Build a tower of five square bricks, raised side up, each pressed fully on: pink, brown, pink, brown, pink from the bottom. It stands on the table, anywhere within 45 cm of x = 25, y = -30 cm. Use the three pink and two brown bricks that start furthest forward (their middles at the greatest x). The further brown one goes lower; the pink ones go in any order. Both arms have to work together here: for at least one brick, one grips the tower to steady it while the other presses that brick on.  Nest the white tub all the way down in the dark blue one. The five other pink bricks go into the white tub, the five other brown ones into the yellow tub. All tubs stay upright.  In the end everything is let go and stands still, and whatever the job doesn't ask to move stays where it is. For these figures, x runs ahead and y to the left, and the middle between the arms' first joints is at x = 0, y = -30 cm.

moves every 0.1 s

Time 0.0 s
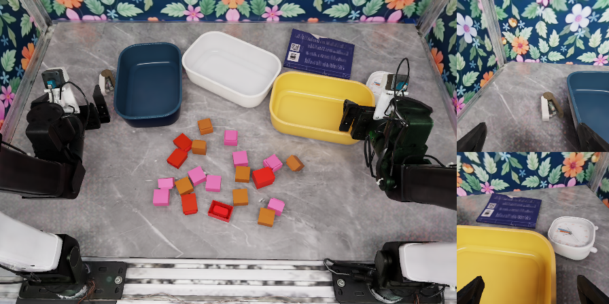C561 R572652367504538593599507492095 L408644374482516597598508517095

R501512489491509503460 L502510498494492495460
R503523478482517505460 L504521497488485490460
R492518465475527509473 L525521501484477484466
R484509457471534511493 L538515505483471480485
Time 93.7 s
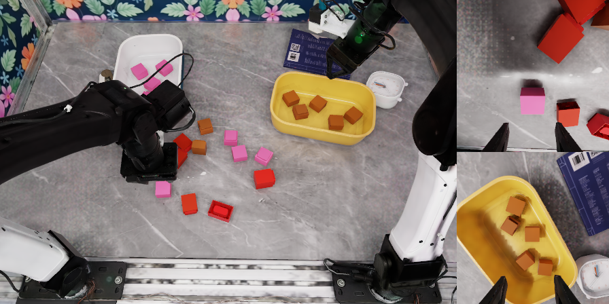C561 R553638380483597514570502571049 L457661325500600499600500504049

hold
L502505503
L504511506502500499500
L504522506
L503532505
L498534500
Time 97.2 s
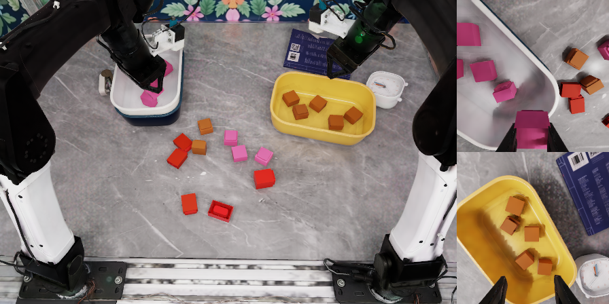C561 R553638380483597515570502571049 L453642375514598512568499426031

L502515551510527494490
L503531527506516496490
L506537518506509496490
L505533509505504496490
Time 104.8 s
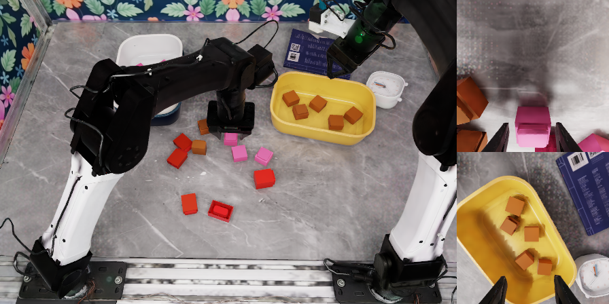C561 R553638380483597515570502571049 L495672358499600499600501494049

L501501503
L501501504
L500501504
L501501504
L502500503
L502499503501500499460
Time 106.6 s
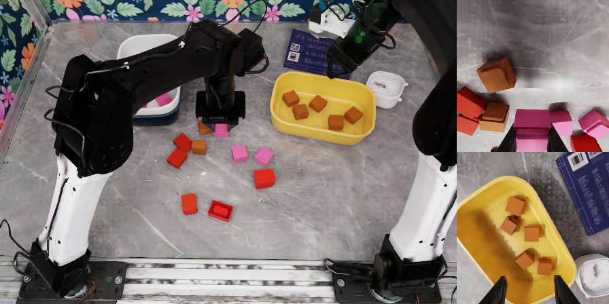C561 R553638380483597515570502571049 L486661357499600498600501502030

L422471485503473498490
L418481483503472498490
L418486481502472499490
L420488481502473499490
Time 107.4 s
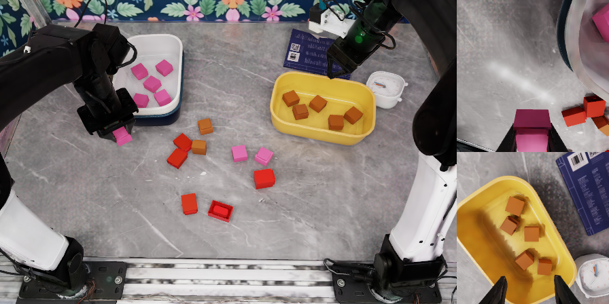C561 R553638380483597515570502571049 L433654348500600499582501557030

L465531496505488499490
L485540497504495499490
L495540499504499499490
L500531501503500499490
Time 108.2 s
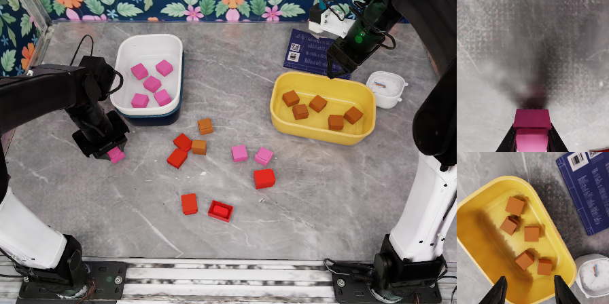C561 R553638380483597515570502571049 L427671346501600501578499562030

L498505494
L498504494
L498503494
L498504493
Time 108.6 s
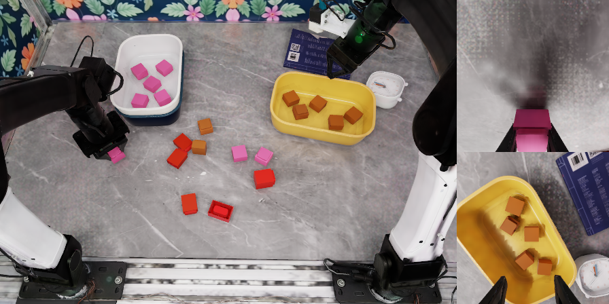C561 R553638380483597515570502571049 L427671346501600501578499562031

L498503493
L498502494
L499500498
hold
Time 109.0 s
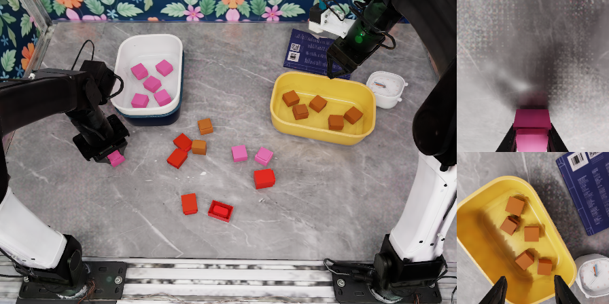C561 R553638380483597515570502571049 L426672345501600499578500562031

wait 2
L499500500
L499502501
L500501501500500500520
L500500501500500500520
L499491496498500501518
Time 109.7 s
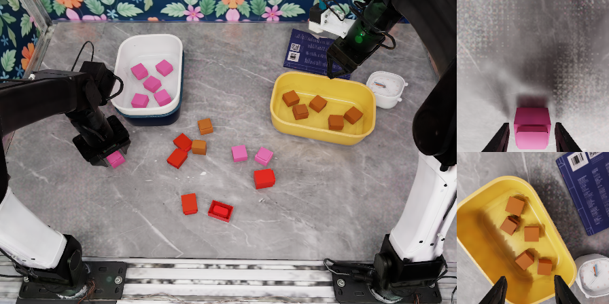C561 R553638380483597515570502571049 L426673344501600499578500562049

L499482492496499501500
L503464496497500501500
L509448504501500502500
L530452518506505503500
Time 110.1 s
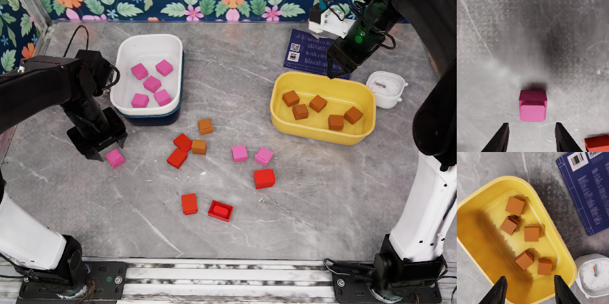C561 R553638380483597515570502571049 L427663345500600500578500562049

L549464524508508505500
L568483526508513506500
L575495529508514507500
L578502531508515508500
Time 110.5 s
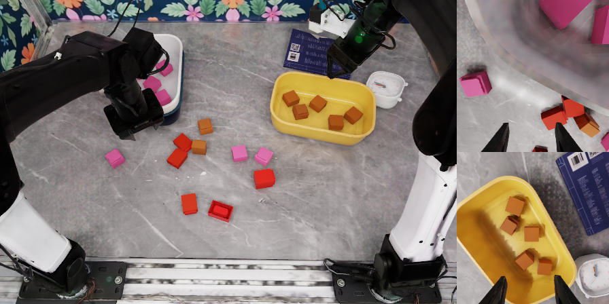C561 R553638380483597515570502571049 L450656352497600509589498546049

L580501535510515508500
L575503536511514506500
L569507534511512505500
L546513523507508504500
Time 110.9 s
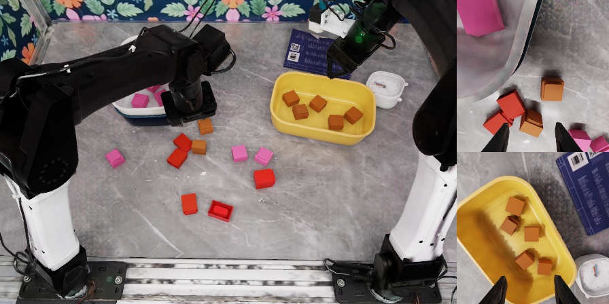C561 R553638380483597515570502571049 L475658361495598519596499529049

L529516514505504504500
L513512507503501503500
L508506506503500502500
L506503506
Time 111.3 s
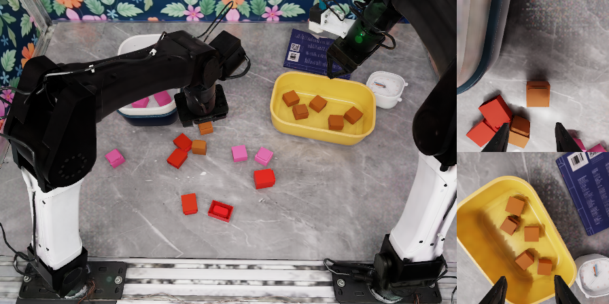C561 R553638380483597515570502571049 L478661363494598521596501527049

L507502505
L506503504
L506503504
L506502503
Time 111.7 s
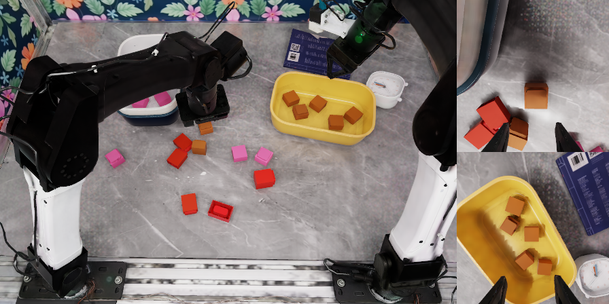C561 R553638380483597515570502571049 L479661363493597522596501527049

L504501503
L502500502
hold
hold
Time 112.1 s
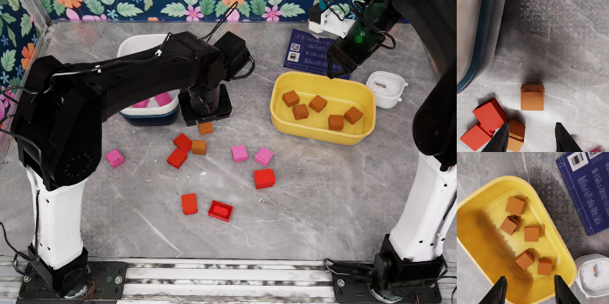C561 R553638380483597515570502571049 L480661364493597522596501527049

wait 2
L501505503
L502510506501501498500
L501521509
L498529510
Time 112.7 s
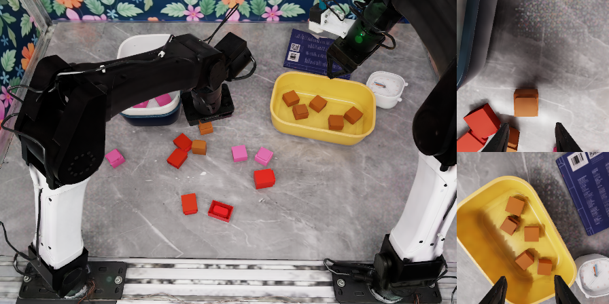C561 R553638380483597515570502571049 L482664366495597525596499527049

L495532505498501501500
L492531502497500502500
L492519500
L492511498
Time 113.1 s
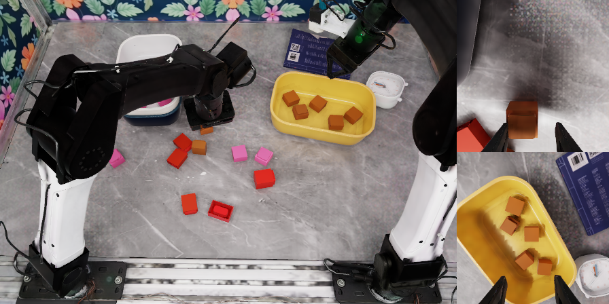C561 R553638380483597515570502571049 L482670367494597524596500527049

L492509497
L492509497
L492509497
L492509497
L492509497
L492509497
L492509497498500501460
L492509497498500501460
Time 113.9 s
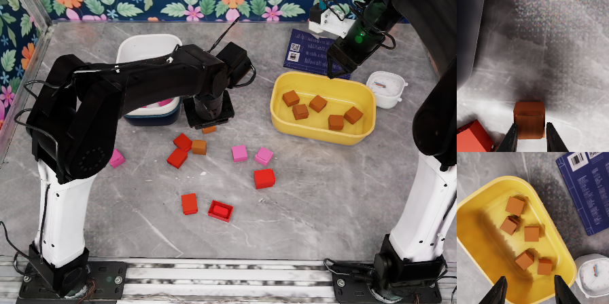C561 R553638380483597515570502571049 L481670367493597525596500527027

L493509496497501500469
L493509495497501500476
L494509495496500501476
L494509495496500501476
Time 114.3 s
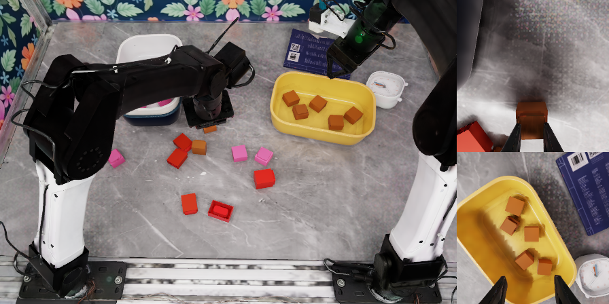C561 R553638380483597515570502571049 L481670368494597525596499527024

L491501491494500503490
L488493488493500504490
L487471487493500504490
L488449487493500504490
L491430492496499501490
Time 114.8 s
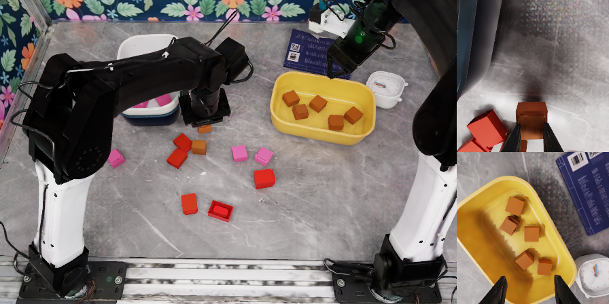C561 R553638380483597515570502571049 L479665366490597520596504527024

L493419496500498498490
L474430487502494497490
L457444479502490497490
L434463466501485498490
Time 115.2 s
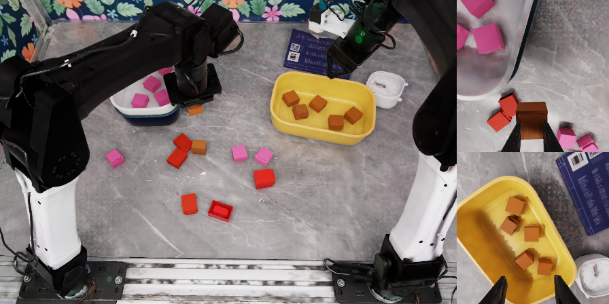C561 R553638380483597515570502571049 L472647365491597522595501533024

L423478461500482499490
L419487459500481499490
L422488463502481498490
L432494471505483497490
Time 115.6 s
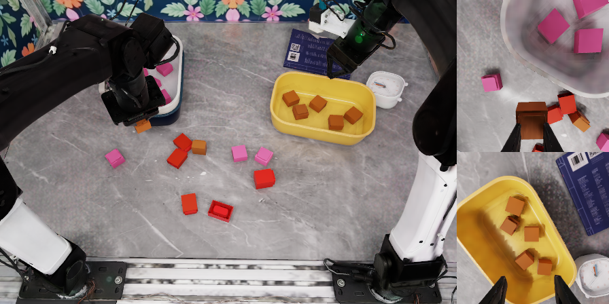C561 R553638380483597515570502571049 L443645352486597517585503552024

L440500476507485497490
L461519486506491497490
L478535495506495497490
L491539501504499498490
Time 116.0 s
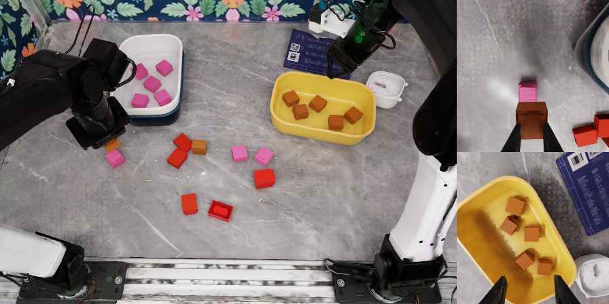C561 R553638380483597515570502571049 L428655344483597516578503563024

L495535503503501498490
L497519506503501498490
L497511504
L499502503
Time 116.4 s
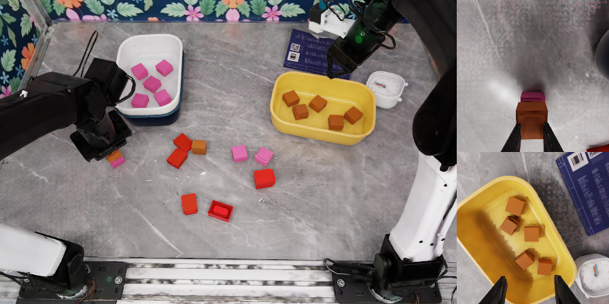C561 R553638380483597515570502571049 L426663344484597517578502563024

L500499502
L501496502
L501496500
L501496499
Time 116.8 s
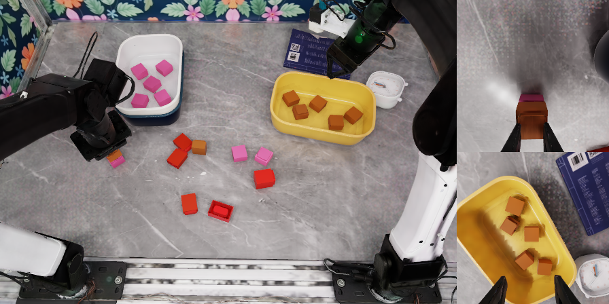C561 R553638380483597515570502571049 L426663345484597518578501563024

L501496499
L501496499
L501496499
L500496500
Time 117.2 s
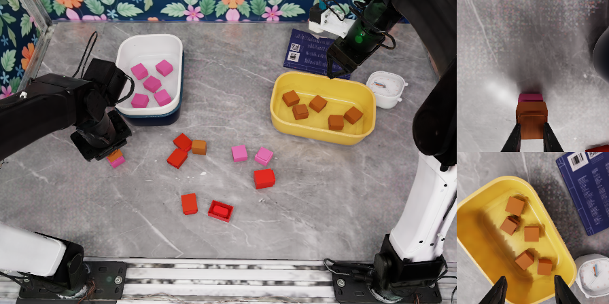C561 R553638380483597515570502571049 L427663345485597518578500562024

L500497500
hold
hold
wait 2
L502498499499501500490
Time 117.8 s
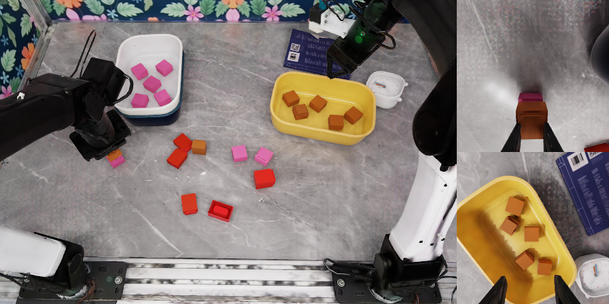C561 R553638380483597515570502571049 L426662345485597519578500562024

L504496498499503500490
L504496499
L503496501
L501497503
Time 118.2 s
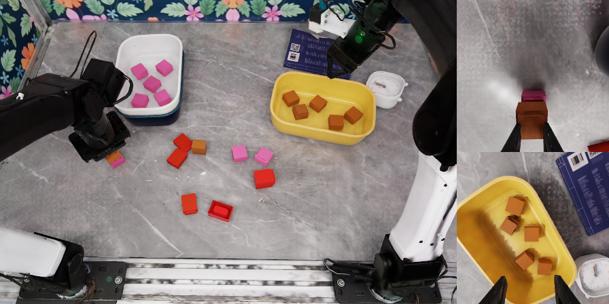C561 R553638380483597515570502571049 L426662344485597517579501561024

L500498504
L500499504
L500500504
L499501504
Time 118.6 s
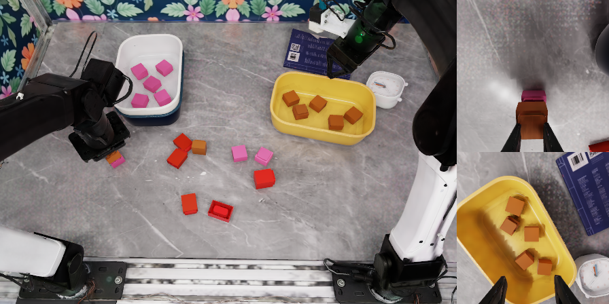C561 R553638380483597515570502571049 L426662344485597517580501560024

L500502503
L500503503
L501504502
L500504502
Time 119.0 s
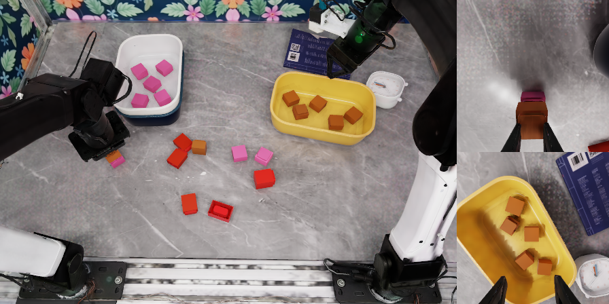C561 R553638380483597515570502571049 L426663344486597518580501560024

L500505501
L500504501
L500504501
L500504501
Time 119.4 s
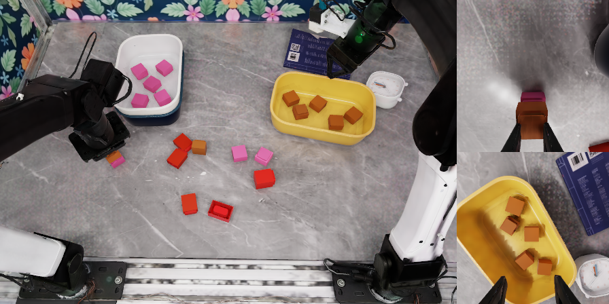C561 R553638380483597515570502571049 L426663344486597518580501560024

L500503501
L500503501
L500502501
L500502500
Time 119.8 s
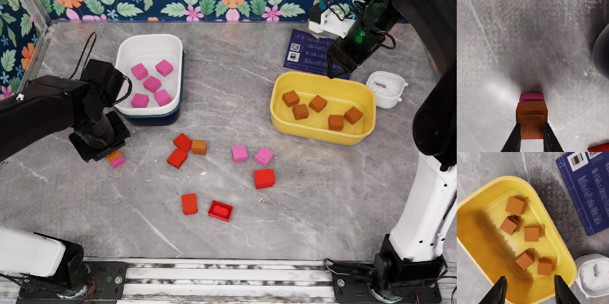C561 R553638380483597515570502571049 L426663345486597519580500560024

L500502499
L500502499
hold
hold
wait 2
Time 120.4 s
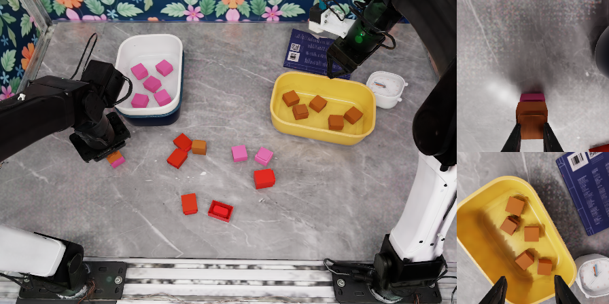C561 R553638380483597515570502571049 L426664344486597518580501560024

hold
hold
L500500501
hold
hold
hold
hold
L501498501
L501497501
L501497501
L501497502
L501497502
L501498503
L501499502
L501499502
L501499502
L501499502
L501499502
L501499502
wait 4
L500503499500500500505
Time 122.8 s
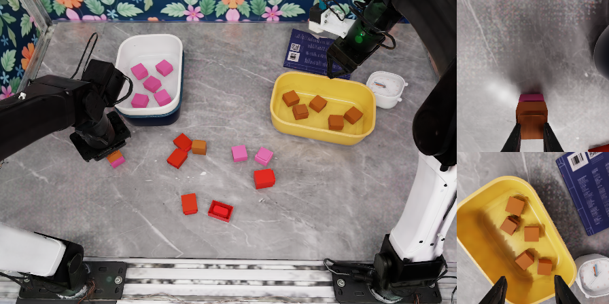C561 R553638380483597515570501571049 L426664345486597518580501560024

L500505498
L499509494497500500500
L499513490495500500500
L499516485494500502500
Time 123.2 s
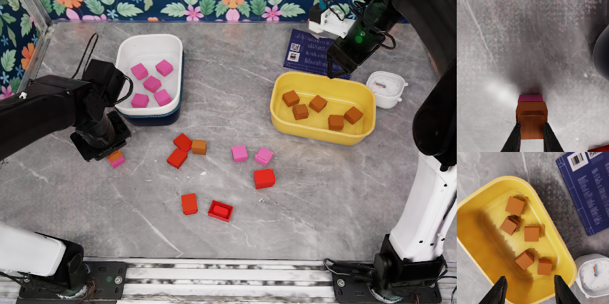C561 R553638380483597515570501571049 L426664345486597518580500560024

L499519481494500503500
L497523476492500503500
L497526472489500502500
L496528469484499499500
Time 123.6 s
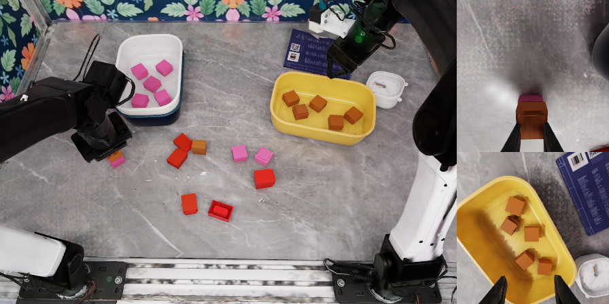C561 R553638380483597515570501571049 L426664345484597520580501560024

L497530466479499496500
L497532463478499496500
L498532461478499497500
L498533458481500499500
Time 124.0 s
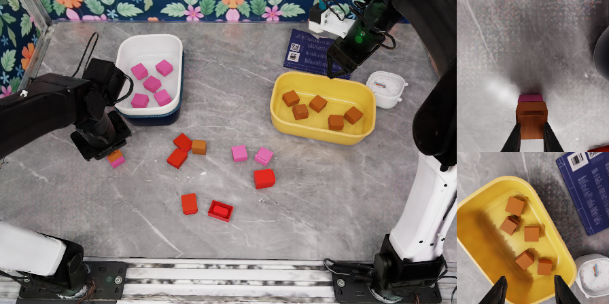C561 R553638380483597515570501571049 L426664345486598517580501560024

L498534456482500500500
L498534457482500500500
L497533458482500500500
L496532459482500500500
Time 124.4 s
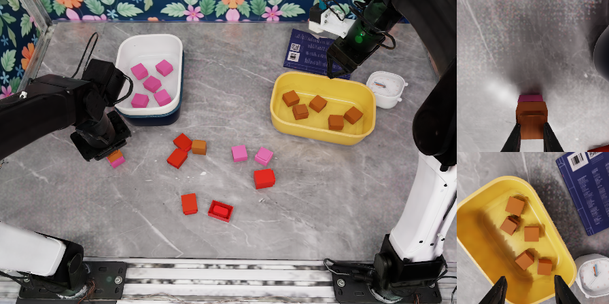C561 R553638380483597515570501571049 L426664345486597518580500560024

L497532459481500500500
L497532459481500500500
L497532459481500500500
L497532459481500500500
L497532459481500500500
L498513481493500501490
L499493504504500501490
L498493501
L498491500
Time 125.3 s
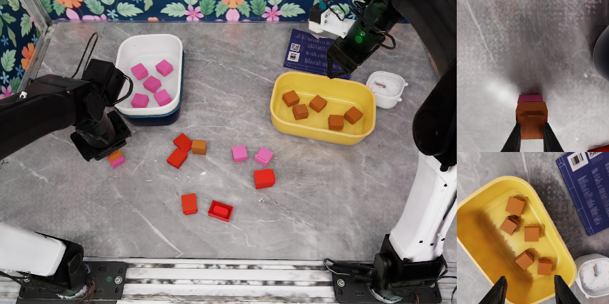C561 R553638380483597515570501571049 L426664345486597518580500560024

L501485499
L504479499
L506481497
L506484496
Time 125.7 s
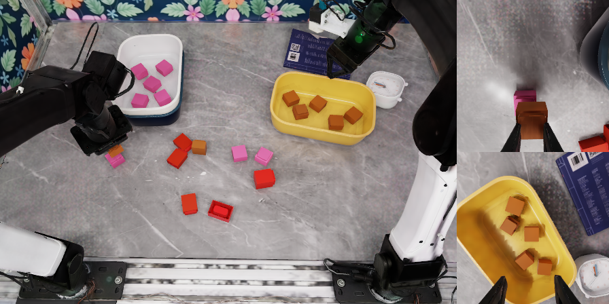C561 R553638380483597515570501571049 L428660346487597518580500560024

L500493494
L496498495
L493501497
L492504497
L493504497
